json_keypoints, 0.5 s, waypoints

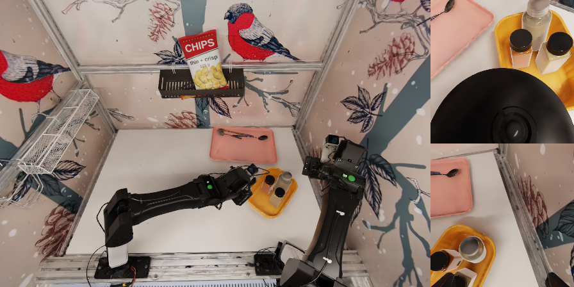R 262 -433 290, 66 -22 -71, -29 -96 3, 74. L 244 -167 183, 50 -51 -70, -79 -60 -13, 60. Camera -124 -55 883, 65 0 -76, -2 -100 -1
{"right": {"points": [182.3, -405.7, 375.6, 275.7, -387.7, 288.6, 248.4, -477.6, 291.6]}, "left": {"points": [184.0, -105.1, 266.8, 212.6, -190.7, 178.2, 275.8, -142.5, 188.2]}}

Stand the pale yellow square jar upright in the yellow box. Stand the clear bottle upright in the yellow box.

{"right": {"points": [182.0, -404.1, 377.1, 273.5, -378.4, 289.7, 250.8, -470.7, 290.5]}, "left": {"points": [178.1, -168.2, 284.8, 228.5, -253.1, 209.4, 272.8, -207.0, 214.4]}}
